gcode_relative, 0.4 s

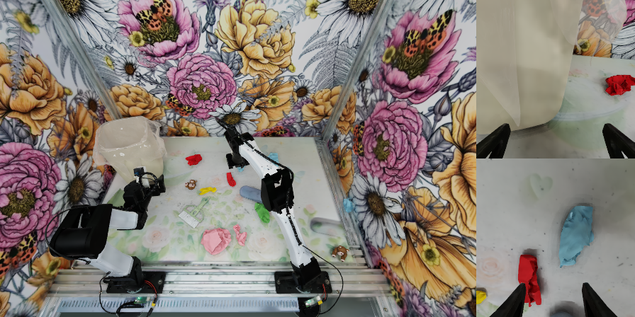R 490 -63 78, 27 7 -96, 26 -97 0, 56. L 398 327 103, 96 8 -26, 9 -100 4, 94. Camera -130 -72 878, 64 0 -77, 0 -100 0

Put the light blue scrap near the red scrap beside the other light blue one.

T1 G91 G1 X15.0 Y-10.1 Z-11.0 A0.5 B-2.3 C-2.1 S56.1
T2 G91 G1 X0.0 Y0.0 Z0.0 A0.0 B0.0 C0.0 S93.8
